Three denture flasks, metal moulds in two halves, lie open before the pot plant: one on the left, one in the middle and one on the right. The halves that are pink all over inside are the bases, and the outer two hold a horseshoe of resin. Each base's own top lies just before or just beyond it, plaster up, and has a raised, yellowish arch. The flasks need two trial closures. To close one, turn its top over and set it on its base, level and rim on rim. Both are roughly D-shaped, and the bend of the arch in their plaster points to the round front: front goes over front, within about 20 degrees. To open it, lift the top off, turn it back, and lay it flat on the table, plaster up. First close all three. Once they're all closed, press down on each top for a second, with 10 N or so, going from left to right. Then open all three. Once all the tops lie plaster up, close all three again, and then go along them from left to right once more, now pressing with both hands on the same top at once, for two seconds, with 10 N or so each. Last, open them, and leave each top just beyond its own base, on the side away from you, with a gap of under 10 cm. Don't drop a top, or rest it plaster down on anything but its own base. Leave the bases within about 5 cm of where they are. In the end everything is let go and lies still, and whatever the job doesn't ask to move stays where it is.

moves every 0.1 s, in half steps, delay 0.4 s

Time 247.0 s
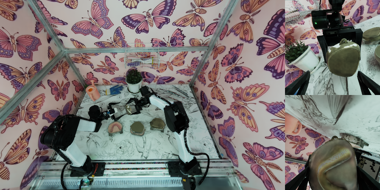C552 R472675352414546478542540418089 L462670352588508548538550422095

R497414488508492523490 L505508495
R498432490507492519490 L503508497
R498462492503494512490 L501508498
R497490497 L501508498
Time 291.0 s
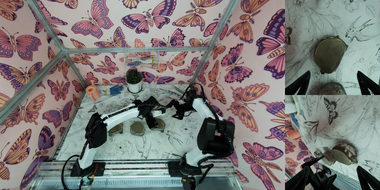C552 R550671345436575517561563452095 L524680330546589501523489403094

R496484507503496505500 L505514497502532501500
R495484503503496505500 L502512493502528501500
R496484501 L502512493500526502500
R496484501 L502510493500524502500
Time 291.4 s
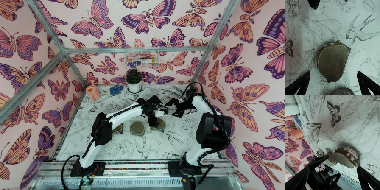C552 R550671349433572517558566451095 L528683332545589499507495400094

R496486501 L500512494500524502500
R496488501 L498514492500526502500
R498494499 L495512489499520502500
R498496499 L495506489496514501500
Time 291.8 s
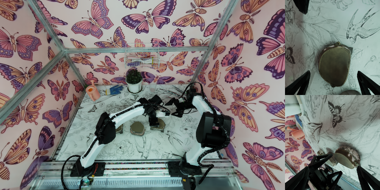C552 R550671349432571517557567452095 L530685333544590498495500400094

L493502487494508500500
L495500489494506500500
L495500489494506500500
L495500489494506500500
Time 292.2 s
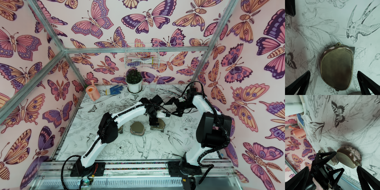C552 R550669349430570517557568454095 L531687334543590496487502401094

L496500491494504500500
L496500493
L499500496
hold
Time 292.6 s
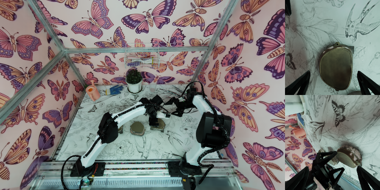C552 R550669349430570517557568454095 L530687333543590495485502401094

hold
hold
hold
hold
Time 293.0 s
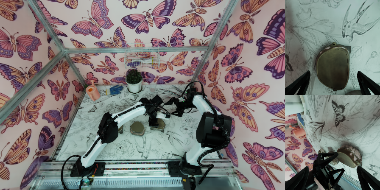C552 R550669349430570517557568454095 L530687332543590492483500402094

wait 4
L496508507
L493514512
L491516513
L492522510
L495526505
L496530499
L496532499
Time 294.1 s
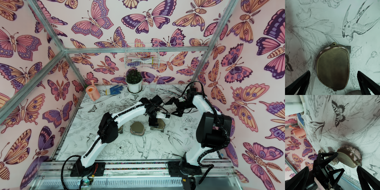C552 R550669349430570517557568454095 L530687332543590492483500401094

L495532497
L496532499
L496526499
L498518500
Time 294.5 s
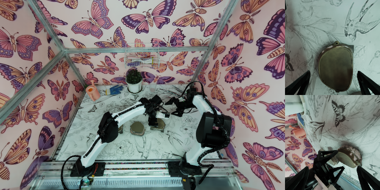C552 R550669349430570517557568454095 L530688334543590493483500401094

L498514499
L496514499
L496514499
L495514497
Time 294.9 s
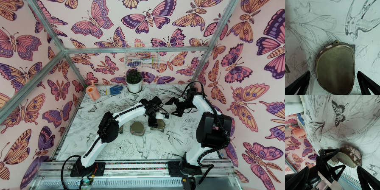C552 R550669349430570517557568454095 L530691333543590493483500401094

L495512497
L496508499
hold
hold
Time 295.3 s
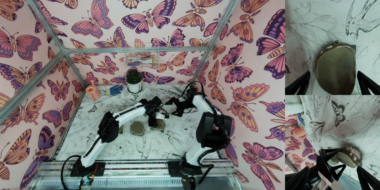C552 R550669349430570517557568454095 L530692334543590493483500401094

hold
hold
hold
L500498498500498500466
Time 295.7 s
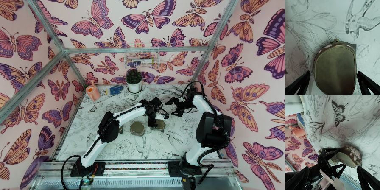C552 R550669349430570517557568454095 L529693333543590492483500401094

L500498498500498500466
L500498502502498500478
L500498502502498500478
L500498502502498500478
hold
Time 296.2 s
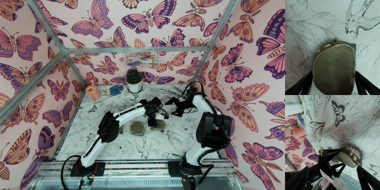C552 R550669349430570517557568454095 L529693333543590492483499402083

hold
L505468505503498497490
L510438506506498492490
L512428507506498492490
L512400507509500487490
L515374511514500482490
L515386509514500482490
L509378512524504471490
L508364516533506461490
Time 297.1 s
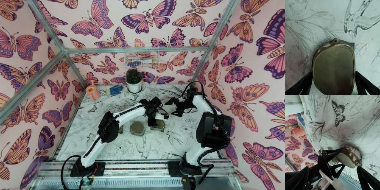C552 R550669349430570517557568454095 L528691333542590491483498402083

L503350522543508450490
L516354529541508450490
L522354540546508445490
L521362542547510443490
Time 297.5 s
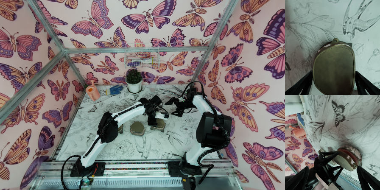C552 R550669349430570517557568454095 L528688332542590492482499402083

L509368537547514443490
L506362540550516438490
L520362538546512445490
L520358538547514443490
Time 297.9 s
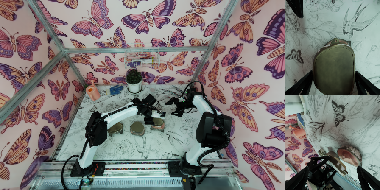C552 R550669349430570517557568454095 L524680334553585501481514403083

L516358539549516440490
L503362538552518437490
R486496501498500509500 L493364545556516434490
R469490501496498517500 L494360549560518433490
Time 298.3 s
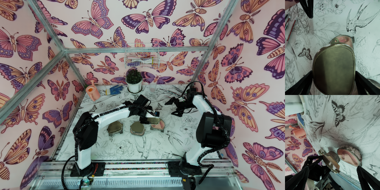C552 R550669349430570517557568454095 L519678337564577509480527406083

R443478504495498530500 L497362546561520431490
R421468505496498540500 L497362544563520431490
R406458505498498548500 L496364540565520432490
R402456502496500550500 L495364538567522432490
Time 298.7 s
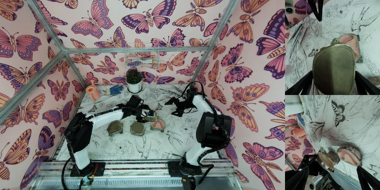C552 R550669349430569517556568453095 L513676341575564514482541410083

R428466500496500540500 L507360529562520441490
R427458498498500542500 L507370527562520443490
R429452497502500541500 L505390521559518446490
R434456492503500536500 L502412516550518454490
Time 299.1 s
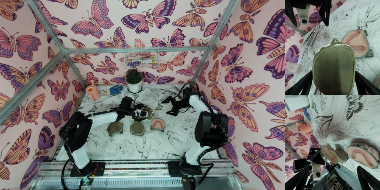C552 R539667350420558514546574451095 L507676346586547519489555417083

R439450488504498534500 L498424515546514460490
R451448492508500531500 L501418512544512462490
R456450490509500529500 L502412510542512463490
R460456489509498527500 L502416508539510466490
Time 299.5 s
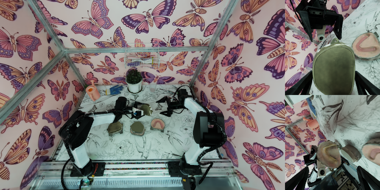C552 R527666349411543511531578445095 L505671350595524521498571430083

R467456494510498522500 L501422506535508468490
R474458494511498518500 L501424504532506473490
R477462489512498514500 L503426503531506476490
R478464485511496512500 L503428503530504478490
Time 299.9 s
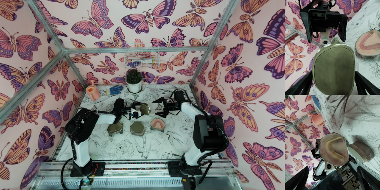C552 R521663348407533512521580443095 L504671352597512519503577436083

R478466485513496509500 L503432503528504479490
R480468484513496509500 L501436504526502479490
R486472485512496507500 L501438506524502482490
R491474488512496505500 L501438506523500484490
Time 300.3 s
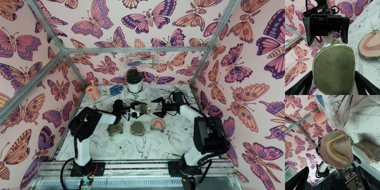C552 R518662347405529513517580443095 L503670352598506517506580440083

R494474491512496505500 L501436506521500484490
R494476491512496505500 L501436506519500487490
R494476491512496505500 L501442506517500487490
R495476489512496505500 L501448506516500490490
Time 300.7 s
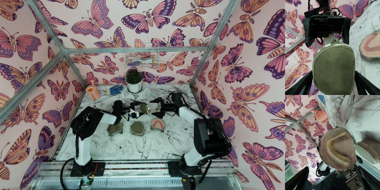C552 R516661347405527513515581443095 L503669352599502516508581442083

R496480491509496504500 L501454506514498490490
R496486493507496502500 L501462506511498493490
R497494497 L499474504507498496490
L499484502
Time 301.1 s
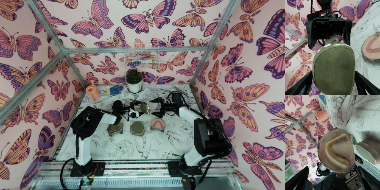C552 R516660347404526513515582444095 L504667352599499515510583445083

L499488502
L499492502
hold
hold
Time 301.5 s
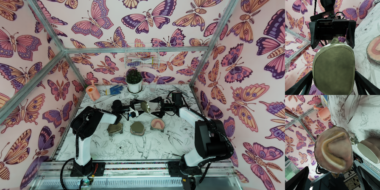C552 R515657345404524512514584447095 L504663352599495515512585448083

hold
hold
hold
hold
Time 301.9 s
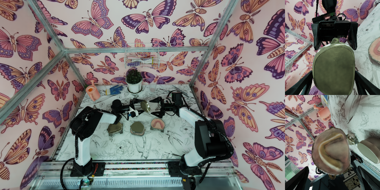C552 R515657345404524512514584448095 L504661352599494515513585450083

hold
hold
hold
R491496496
R482492492
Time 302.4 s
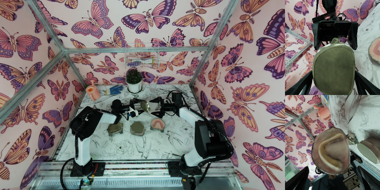C552 R515658345404524512515584448095 L504661352599494515513585450083

R476494494
R475500500
R479510516500506500500
R482518527500508498500
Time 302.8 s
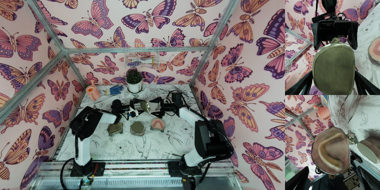C552 R514657345404524512515584448095 L504662352599494515513585449083

R488520528500508498500
R491528531495508497500
R492528533495508497500
R490526533497506497500
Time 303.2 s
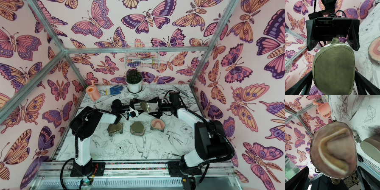C552 R510655344403523510515585450095 L504662352599494515513585449083

R492520533500506498500
R492514533501506498500
R491514531500506498500
R489516532500506498500
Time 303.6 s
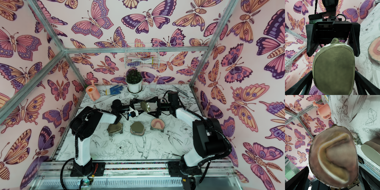C552 R508658346403523510515584449095 L504662352599494515513585449083

R491518529500506498500
R494516526500506498500
R498512523500506498500
R499510521500506498500
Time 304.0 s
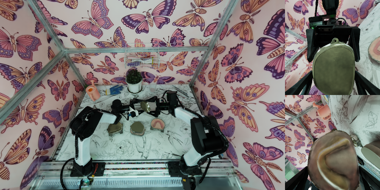C552 R507659348403523511515585449095 L504662352599494515513585449083

R499510521500506498500
R499512519500506498500
R499512519500506498500
R500510516
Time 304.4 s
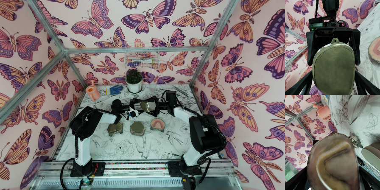C552 R506660349403523511515585449095 L504662352599494515513585449083

R499504511
R500500506
hold
hold
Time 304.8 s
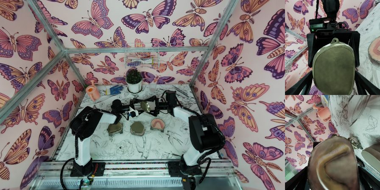C552 R506661350404524512515584448095 L504662352599494515513585449083

hold
hold
R500502498498500500465
R500500498498500500465
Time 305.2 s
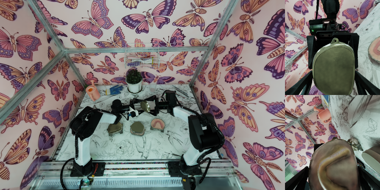C552 R506661351404524513514584448095 L504662352599494515513585449083

R500500498500500500472
R500500498500500500472
R500500498500500500472
hold
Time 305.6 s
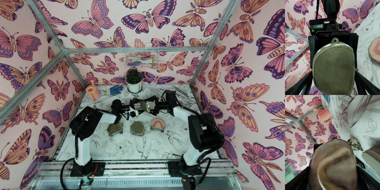C552 R506661351404524513514584448089 L504661353599494515513585450083

hold
L501500498500500500514
L500500498500500500514
R515502509501500498490 L497500497500500500512
R531502515505498495490 L494510493
R540506519512498483490 L490510492
R545508522519498470490 L487510489
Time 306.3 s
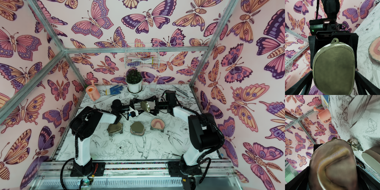C552 R506661352404525514514584448089 L504661353599494515513586450089

R544508518525498461490 L480516486493500504500
R539504515531494457490 L479532483487500507500
R541504515532494457490 L477546481484502510500
R541504516534494456490 L476552479484502510500
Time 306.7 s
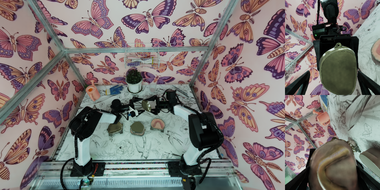C552 R509663354406530515518584449089 L503658352599492515515587453095

R541506516534494454490 L470550481486502512500
R537502517534494454490 L466550480487500514500
R536498520536494456490 L463548485489500515500
R534496522536494456490 L462552487490500517500
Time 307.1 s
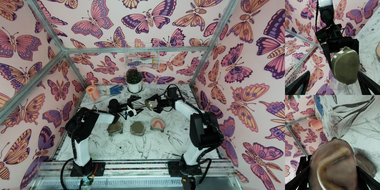C552 R514665357414547519537583458089 L500654352598489517517589457095

R533494523538494455490 L461560491488502517500
R527488524540492455490 L461568493484502518500
R525486525543492456490 L462568495484502518500
R525484527545494456490 L462568495484502518500
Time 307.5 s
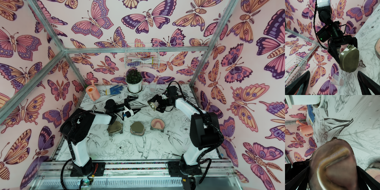C552 R520670359427564524556576467089 L495652351598490519517590461095

R525484527545494456490 L464566495484502518500
R525486527547494455490 L464566495484504517500
R525488527547496455490 L464568495482504517500
R524490529548496455490 L464568495481504515500
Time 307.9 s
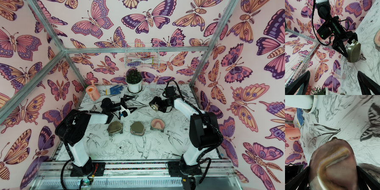C552 R524676360443576530573564477089 L488653353597493522514593465095

R522490532548496455490 L467564494483504515500
R521486536551498456490 L471560493483504513500
R520484540551498456490 L476556494483504513500
R518484541553498456490 L478554493484504510500
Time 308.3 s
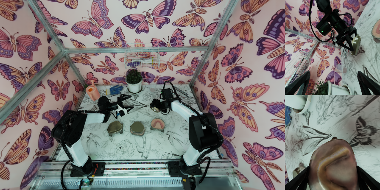C552 R526682360460584538587548487089 L482654356597497524511594469095

R517484543553500456490 L480550493484506508500
R517488543553500456490 L482548494484506508500
R517492543548502461490 L488544493484506508500
R515498544542504469490 L492544492483506506500
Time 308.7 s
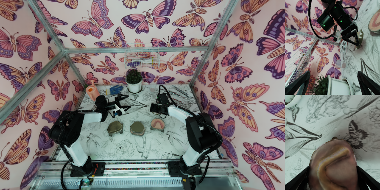C552 R528689360477585547596528496089 L477656358597501526507595470095

R515500542535506477490 L493544489483506506500
R514490538531506482490 L495542487483506504500
R511484536526504489490 L497542486481506505500
R512486530521504493490 L499540486481506505500
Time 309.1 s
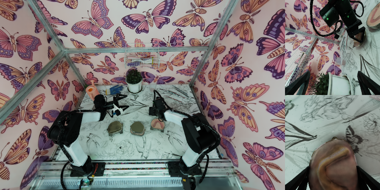C552 R528694360492580559600509503089 L474657359596502527505596472095

R511490526517504496490 L499540486480506503500
R510496522516504496490 L497538488482506502500
R511500518512504497490 L497540488482506502500
R510504516509504496490 L497538488483504504500
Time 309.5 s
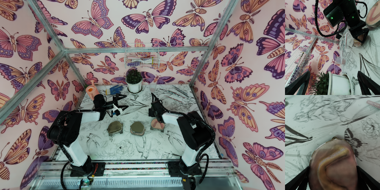C552 R529697362497576565600501503089 L473657360596503527504596473095

R511504512507504496490 L500538490484504504500
R512502507507504494490 L500536490484504502500
R514502505505504495490 L500532490484504502500
R515502502503504495490 L500530492486502501500
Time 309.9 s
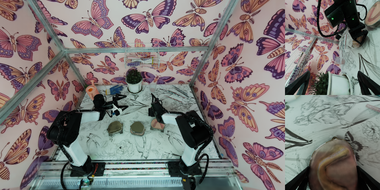C552 R529698364497573568600501503089 L472658359596504526504596472095

R515502502502502493490 L500528494488502501500
R513502503502504493490 L500524494490502502500
R513502503502504493490 L501522496492500502500
R511502501 L499520496494500501500
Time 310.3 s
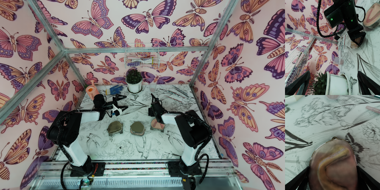C552 R528698365497572569600502502089 L472659359597505525503595470095

R508500500 L500514498
R506500500 L500506500
R504500499
hold
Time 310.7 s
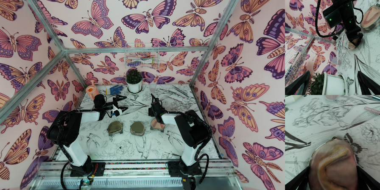C552 R529698365499571570600500502089 L472661358597507524502594466095

hold
hold
hold
hold
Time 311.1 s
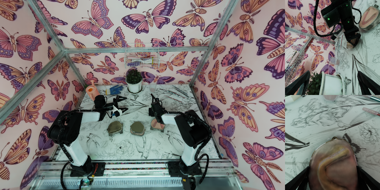C552 R530698366500571571600499501089 L472662358597507524502594465095

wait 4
R502500500500498500514
R502500500500498500508
R500496498500498500507
R498490499
R498472499
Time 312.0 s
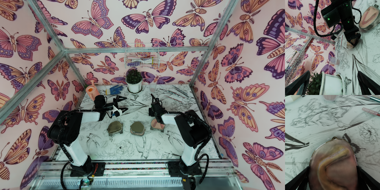C552 R530698366500571571600499501089 L472662358597507524502594465095

R498454499
R495432495499488504500
R491414498501476504500
R480418484501462506500
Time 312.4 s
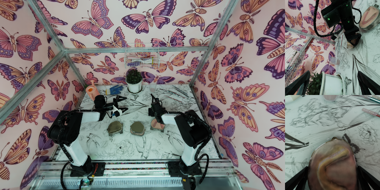C552 R530698365501571571600497501095 L472662358597507524502594465095

R468430471499452504500
R452448450495442503500
R444464434492438502500
R444476423492436502500
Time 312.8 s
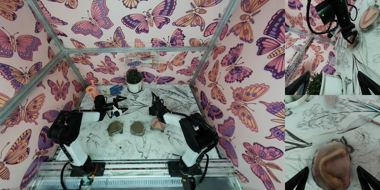C552 R531690364498571571600496506095 L472662358597507524502594465095

R442482418492436502500
R440484416493436504500
R435482413493436504500
R434484409493436504500
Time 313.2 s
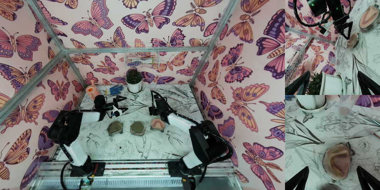C552 R527680360482569570596496528095 L472662358597507524502594465095

R435488407493436504500
R437494405493436504500
R439496404491436504500
R441500404491436504500
